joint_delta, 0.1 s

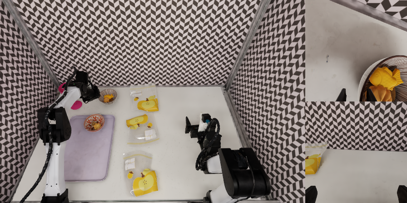R joints 1 89 14 72 -4 0, 378 -285 149, 99 9 -7, 9 -100 -1, 95. L joints 0 142 124 -39 9 -20, 609 281 62, 53 -15 -84, 22 -93 30, 25. Camera -102 -70 868, 64 1 -77, 0 -100 -1

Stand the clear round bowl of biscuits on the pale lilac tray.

L496502491509498505499
